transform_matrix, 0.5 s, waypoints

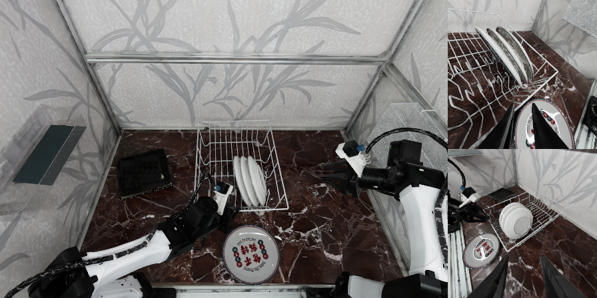R 283 -250 296, 49 72 -49, 82 -57 -1, 47. L 240 26 154, 60 -65 -47, -59 -75 29, 28. Camera -117 65 882, 64 -1 -77, 0 -100 1
right matrix: 0.289 0.820 0.494 0.283 0.393 -0.572 0.720 -0.250 0.873 -0.014 -0.487 0.296; gripper: 0.047
left matrix: 0.541 -0.594 0.596 0.240 -0.110 -0.752 -0.650 0.026 0.834 0.285 -0.472 0.154; gripper: 0.028

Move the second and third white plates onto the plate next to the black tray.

left matrix: 0.735 -0.349 0.581 0.289 0.270 -0.635 -0.723 0.026 0.621 0.689 -0.373 0.189
